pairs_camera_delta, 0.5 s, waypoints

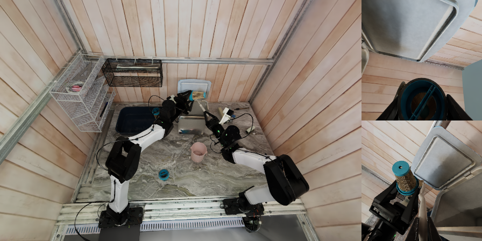R 137 -38 787, -47 -78 40, 39 23 89, 9. L 55 -132 801, 63 -67 39, -28 -67 -69, 56. Camera 865, 3 -62 -79

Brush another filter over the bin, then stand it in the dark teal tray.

R: position x=+10 y=-11 z=-15 rotation rx=+3.0 ry=-3.4 rz=+2.3 grip=-9 | L: position x=-32 y=-9 z=+20 rotation rx=+0.0 ry=-4.4 rz=+0.5 grip=-41
